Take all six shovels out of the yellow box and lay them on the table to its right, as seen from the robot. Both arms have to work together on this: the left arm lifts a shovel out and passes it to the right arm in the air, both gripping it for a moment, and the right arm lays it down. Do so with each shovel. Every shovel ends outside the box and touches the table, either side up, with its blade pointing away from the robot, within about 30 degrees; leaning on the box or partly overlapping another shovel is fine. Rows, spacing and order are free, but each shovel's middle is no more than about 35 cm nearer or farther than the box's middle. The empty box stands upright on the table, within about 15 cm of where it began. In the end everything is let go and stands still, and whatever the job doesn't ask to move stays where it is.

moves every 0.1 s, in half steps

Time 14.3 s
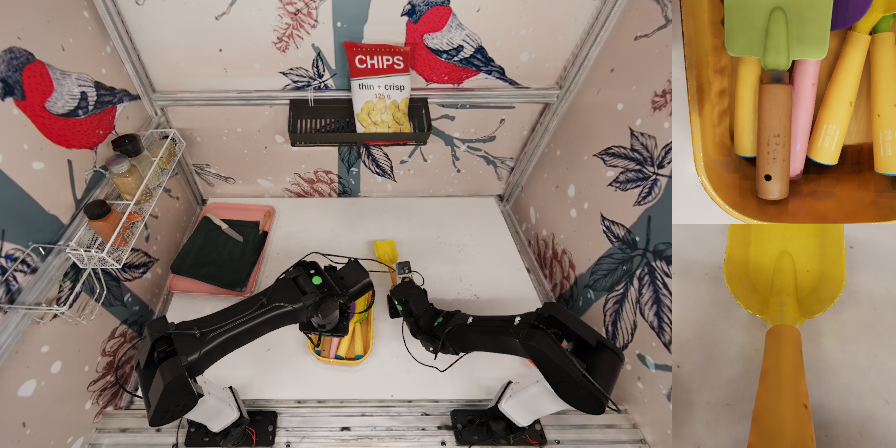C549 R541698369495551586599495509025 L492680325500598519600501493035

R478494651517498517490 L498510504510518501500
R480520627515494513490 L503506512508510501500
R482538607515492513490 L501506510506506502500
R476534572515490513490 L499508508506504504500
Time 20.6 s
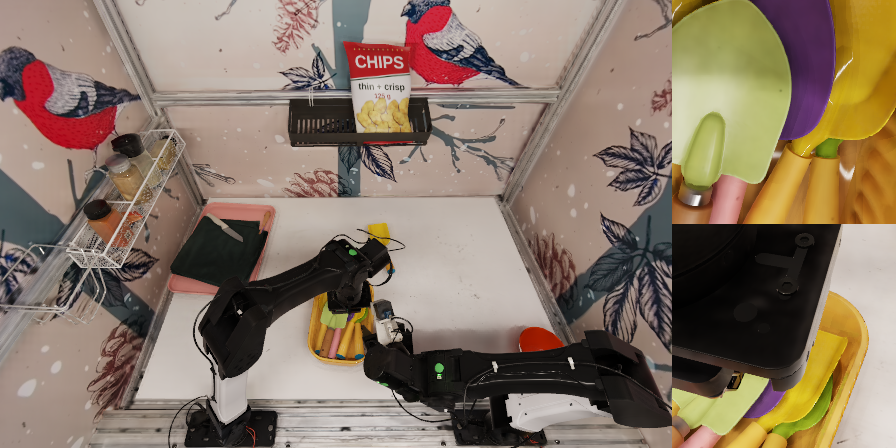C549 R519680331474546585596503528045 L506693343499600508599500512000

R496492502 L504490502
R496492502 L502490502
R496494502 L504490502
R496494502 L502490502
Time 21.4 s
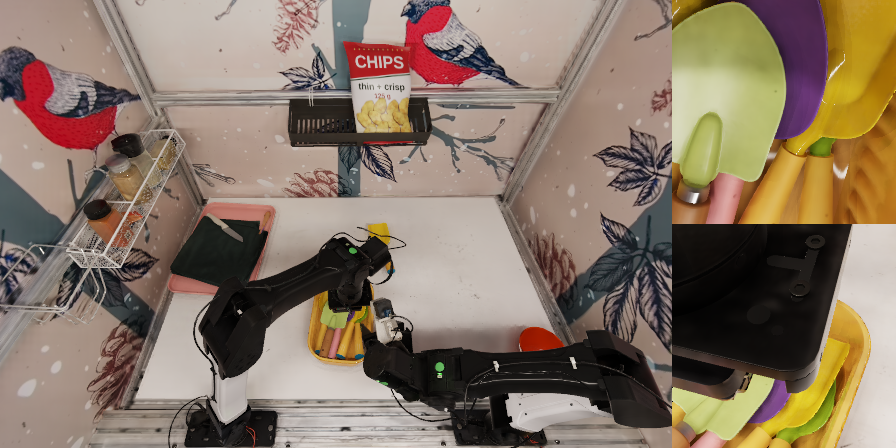C549 R519678331473545585596504528045 L506692344499600509599500512000

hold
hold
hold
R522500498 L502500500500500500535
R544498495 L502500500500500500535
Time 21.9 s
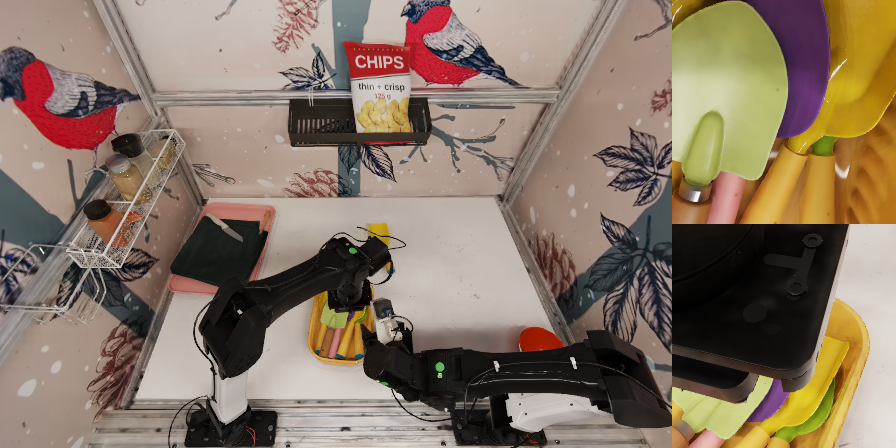C549 R519678331473545585596504528045 L506692344499600509599500512022

R585494493 L492480499504502500523
R619498489 L482462499506506500500
R615506491 L469442488512512499500
R595514491499502490500 L460422477518518497500
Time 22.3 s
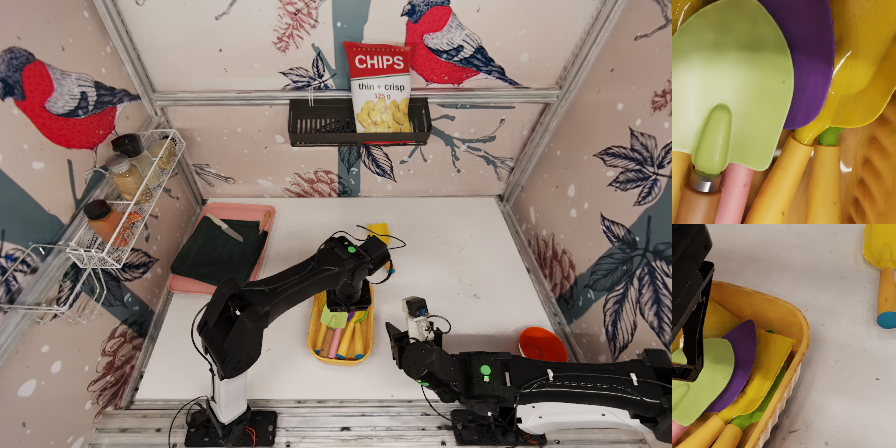C549 R534673329471543586596509528045 L505689343500600510600500509034

R557524494499500486500 L448424444524524498500
R532530497497500486500 L438444415526528502500
R520528498497500488500 L445470411522526506500
R514524499499500492500 L457482432520522504500
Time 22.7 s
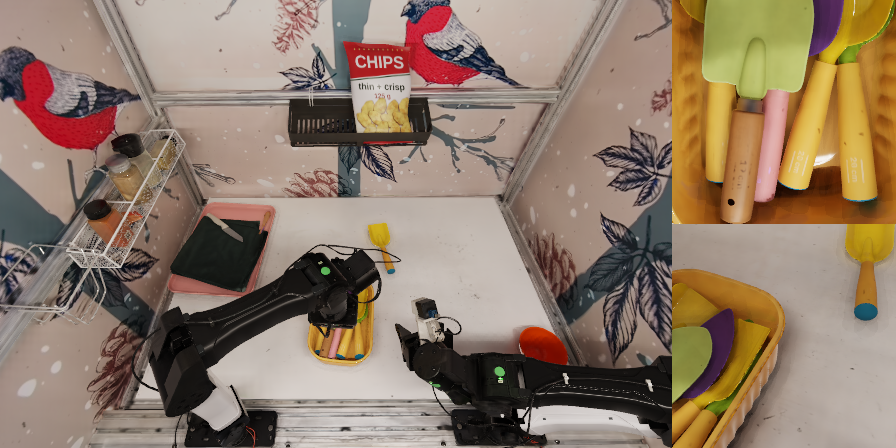C549 R538674329472544585596506528045 L497679329503598519600498495034

R512520499498500494500 L472490472516512503500
R510518499 L483498493512504503500
R508512501 L492500505508502503500
R504506500 L492502505506502502500
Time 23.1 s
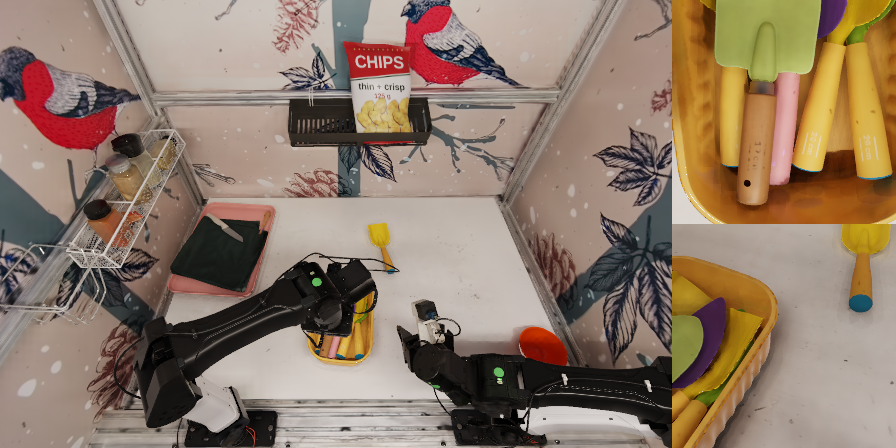C549 R539676329473545585596504528045 L495679327503597522600498492034

R502504500 L494502504506502500500
L494502504506500500500
L496500504
L500494504
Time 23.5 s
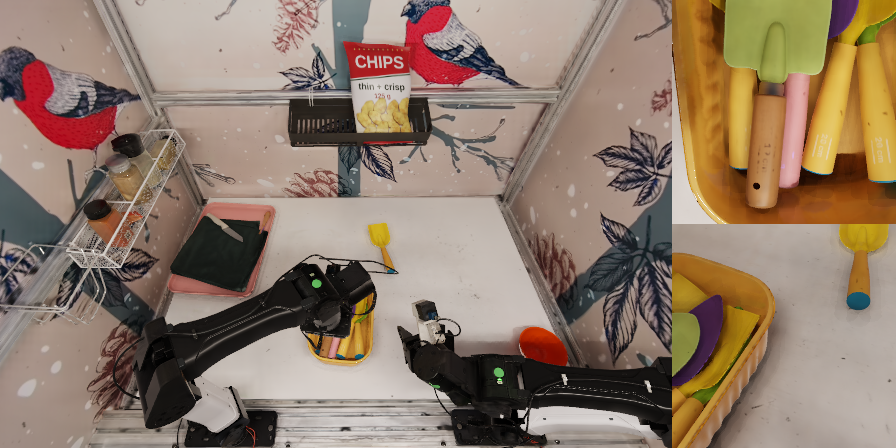C549 R540676329474546585596503528045 L494679327502597523600500492034

L502494502
L502496500
hold
hold
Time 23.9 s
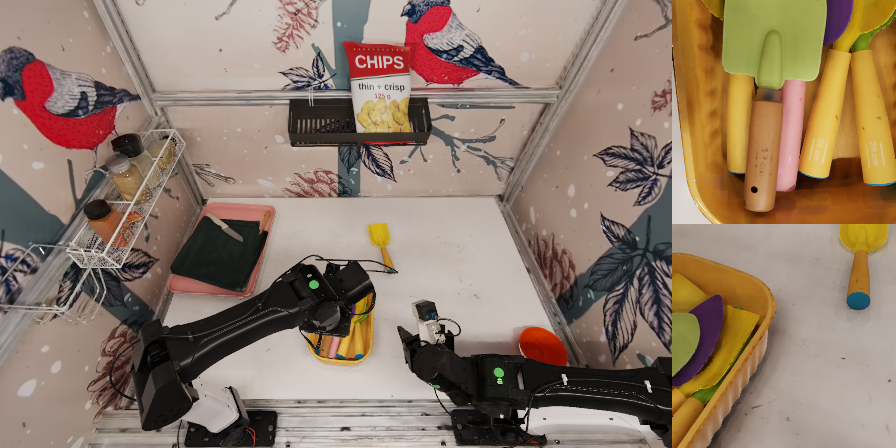C549 R540677329474546585596503528045 L494679327503597525600499492034

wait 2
L497522508490504503500
L497544514479506506500
L496582526463512511500
L495614534451516514500
